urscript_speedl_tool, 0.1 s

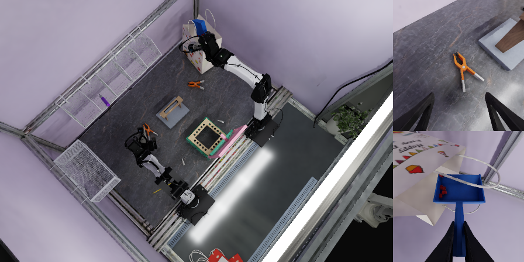R 71 1163 855, -4 36 93, -27 -90 34, 15. L -289 1426 345, -9 73 67, 99 -1 13, 84. Camera 1498, 0 96 27, 100 0 0

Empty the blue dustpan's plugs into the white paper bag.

speedl(in_tool([0.026, -0.031, -0.007, -0.10, -0.10, -0.89]), a=5) # right
rq_move(255) # right
speedl(in_tool([0.000, 0.000, 0.000, 0.00, 0.00, 0.00]), a=5) # left
rq_move(20) # left
